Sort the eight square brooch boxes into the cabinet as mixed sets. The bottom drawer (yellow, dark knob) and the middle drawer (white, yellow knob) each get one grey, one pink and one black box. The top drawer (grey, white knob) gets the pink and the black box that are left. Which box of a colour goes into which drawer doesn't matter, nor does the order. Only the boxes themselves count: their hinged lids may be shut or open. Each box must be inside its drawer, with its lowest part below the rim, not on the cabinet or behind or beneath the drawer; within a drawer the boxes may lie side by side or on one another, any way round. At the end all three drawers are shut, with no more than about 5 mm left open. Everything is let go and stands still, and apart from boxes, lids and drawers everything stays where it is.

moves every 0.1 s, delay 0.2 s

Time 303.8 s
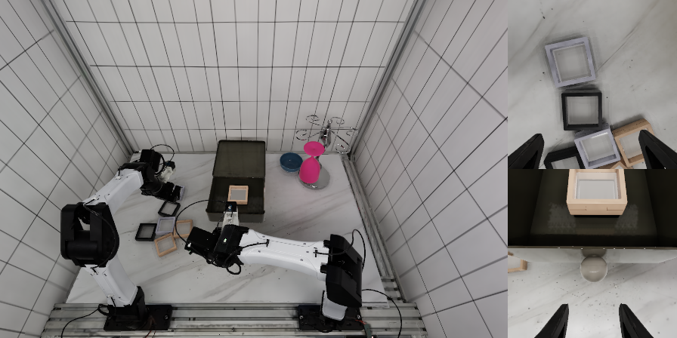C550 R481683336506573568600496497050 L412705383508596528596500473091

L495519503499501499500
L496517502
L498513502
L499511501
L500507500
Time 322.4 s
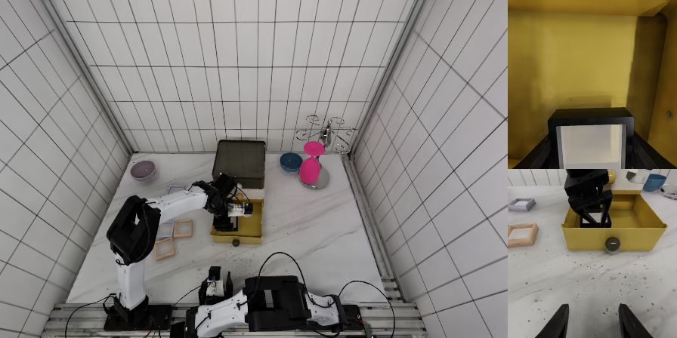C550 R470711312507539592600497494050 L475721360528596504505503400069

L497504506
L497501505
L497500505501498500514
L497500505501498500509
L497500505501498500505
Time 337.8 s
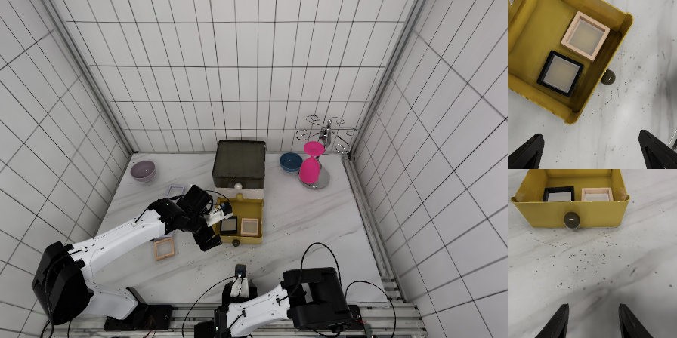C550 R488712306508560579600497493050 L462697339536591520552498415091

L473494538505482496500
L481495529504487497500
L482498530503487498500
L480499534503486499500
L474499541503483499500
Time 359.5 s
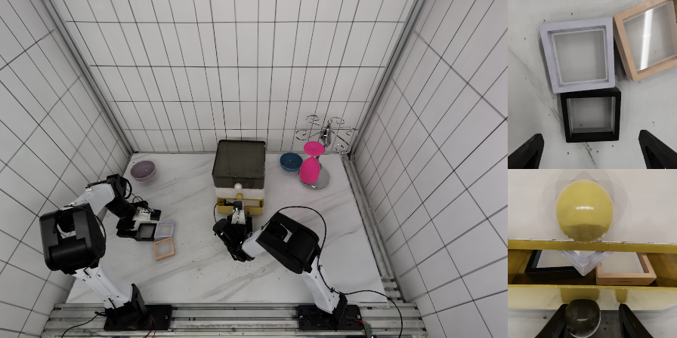C550 R485721377510538592599493492050 L390716354517599497499497400091

R488492515505498505500
R488493515504498505500
R489494514504498505500
R490494513504498505500
R491496512503498505500
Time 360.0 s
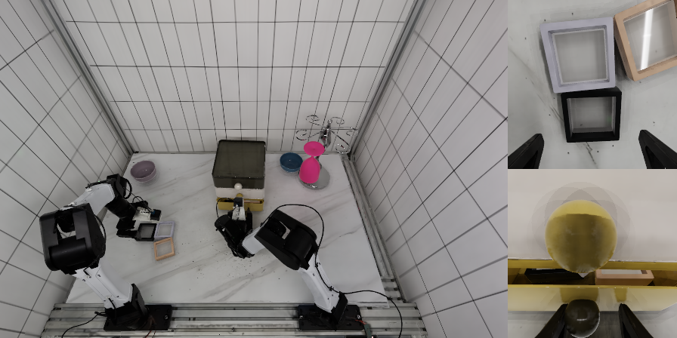C550 R485721381511535593599492491050 L389716354517599497499497400091

R490496510503498505500
R490495509502498505500
R490495508502498504500
R490495507502498504500
R489495507502497504500
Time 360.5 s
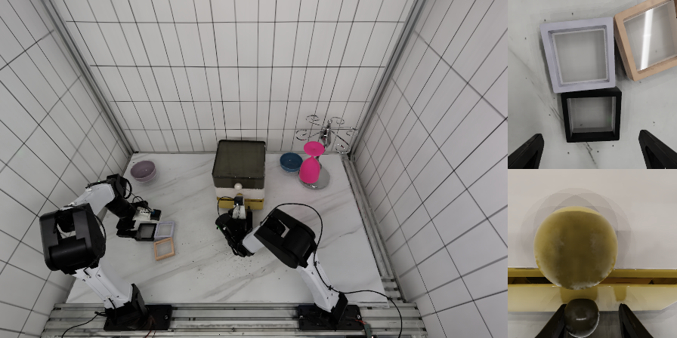C550 R485721382511534593599493491050 L389716354517599497499497400091

R489495506502497504500
R490496505502498504500
R492496503501498504500
R494498502501498503500
R497499500
hold
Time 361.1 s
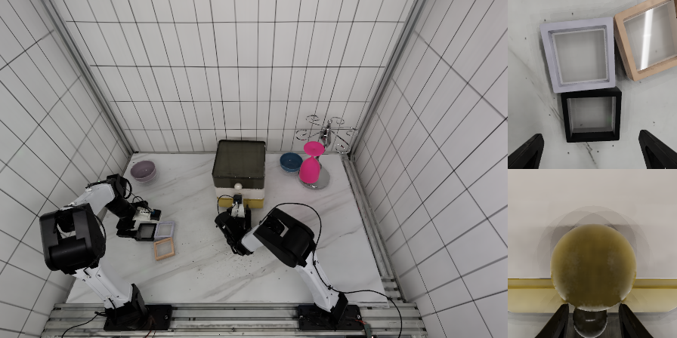C550 R483720384508533594600496492050 L389716354517599497499497400091

hold
R501502499
R501502499
R501502499
R502502499
R502502499
R501502499
R501502499
R504503491498501497500
R507504482496502496500
R507489469493502495500
R507469460491502495500
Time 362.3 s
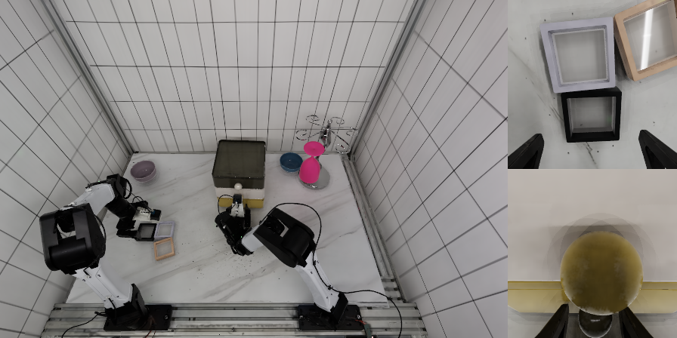C550 R484721383508534594600496493050 L389716354517599497499497400091

R500444473493501500500
R498433491494501504500
R500452507497502504500
R501473512499501502500
R503489510500501501500
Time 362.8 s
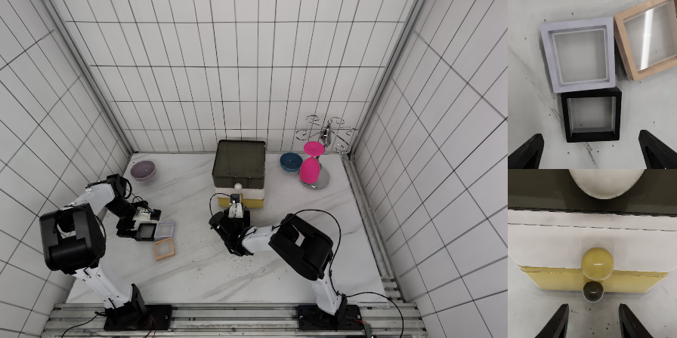C550 R482705376507540591600495495050 L389716354517599497499497400091

R501491507
R498491508
R497491510502500501500
R497491511
R498493511
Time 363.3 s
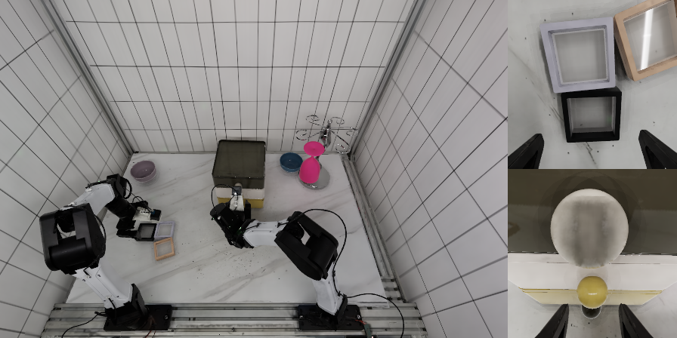C550 R483704380508541591600496494050 L389716354517599497499497400091

R497493509
R497493508
R497494507
R496494505
R496494504
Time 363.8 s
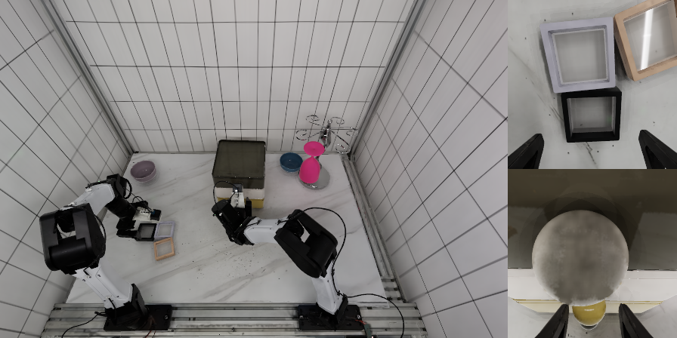C550 R484704382508540591600495493050 L389716354517599497499497400091

R496493503
R496493503
R496493503
R497494502
R498496502
R499498500
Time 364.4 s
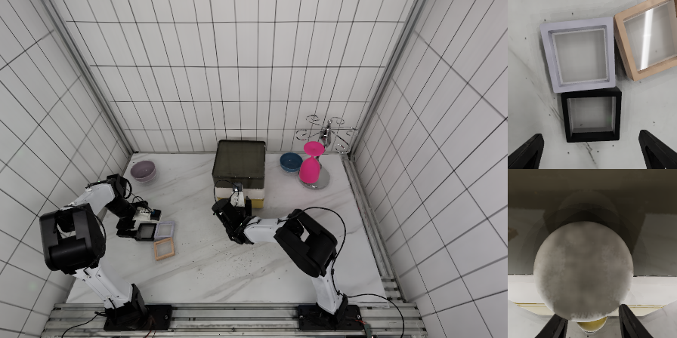C550 R483703383507540591600496494050 L389716354517599497499497400091

hold
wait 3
R500500500501501500465 L499506502501500500500
R500500500501501500465 L498511505502499500500
R500500500500501500480 L499518504
R501500500500501500486 L500526501
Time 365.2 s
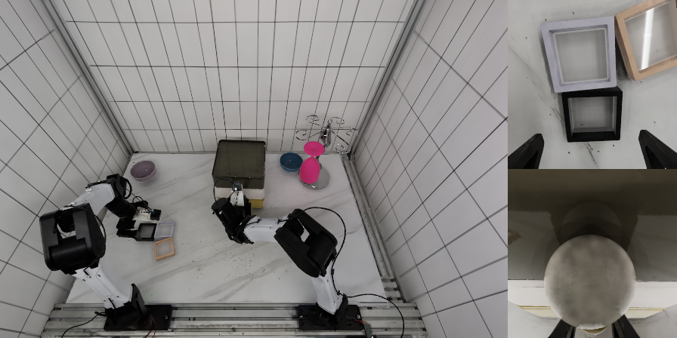C550 R483702383507540592600497494029 L389716355516599499499499400091

R503503495499502499486 L501530496
R505506490497502499486 L502529496
R506508476493503499490 L501524496
R509510462489504498490 L501521497
R511511461489504498490 L501517496
